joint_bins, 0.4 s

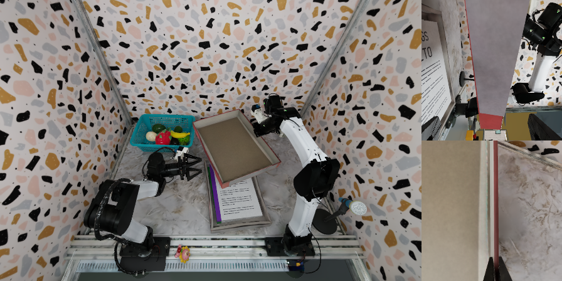R joints 11 112 115 -64 -5 -9, 466 -194 228, 47 19 -86, 38 -93 1, 5. L joints -12 88 27 59 68 -90, 281 87 198, 18 -98 -1, 2 0 100, 89. Camera -136 54 862, 65 -2 -76, 0 -100 2

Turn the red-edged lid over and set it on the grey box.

128 128 128 128 128 128 0 109 139 140 127 109 129 214
